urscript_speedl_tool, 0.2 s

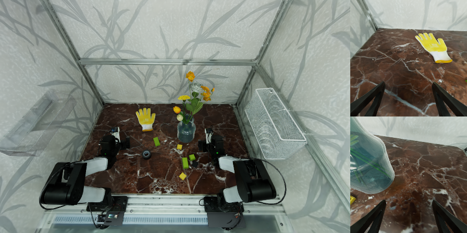R 202 819 475, -12 55 83, 98 -5 18, 90. L -349 806 478, -3 51 86, 100 -2 4, 93. Camera 886, 0 77 64, 100 0 0

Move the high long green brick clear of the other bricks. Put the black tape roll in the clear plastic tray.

speedl(in_tool([-0.014, -0.058, -0.033, 0.02, -0.29, 0.01]), a=5) # right
rq_move(25) # right
speedl(in_tool([-0.027, 0.111, -0.059, -0.23, -0.22, 0.17]), a=5) # left
rq_move(13) # left
